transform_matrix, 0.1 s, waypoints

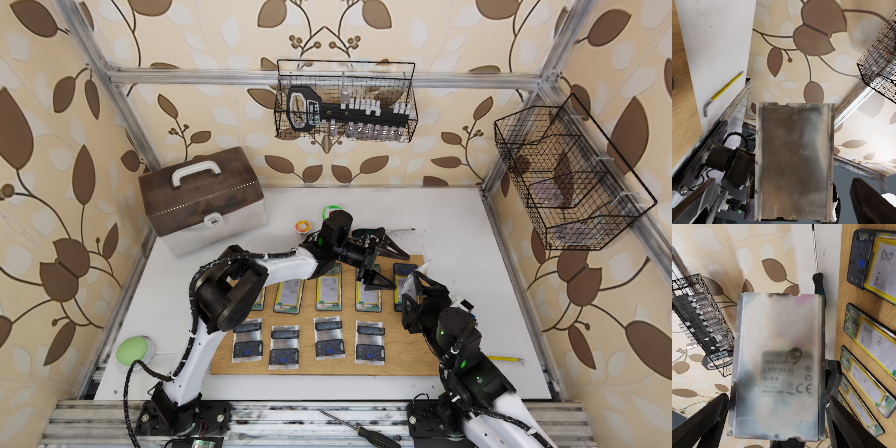R 242 -212 189, 93 27 -24, -30 21 -93, 71. L 295 -187 169, -36 -93 -10, 32 -22 92, 90. Camera -123 -33 894, 61 0 -79, 0 -100 1
right matrix: 0.195 -0.303 0.933 0.242 -0.940 0.214 0.266 -0.212 -0.280 -0.929 -0.243 0.189; gripper: 0.071
left matrix: 0.879 0.317 -0.356 0.295 -0.296 -0.221 -0.929 -0.187 -0.374 0.922 -0.101 0.169; gripper: 0.090

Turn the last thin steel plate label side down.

right matrix: 0.208 -0.298 0.932 0.242 -0.938 0.209 0.276 -0.212 -0.277 -0.931 -0.237 0.190; gripper: 0.066
left matrix: 0.875 0.328 -0.356 0.295 -0.294 -0.225 -0.929 -0.188 -0.384 0.918 -0.100 0.170
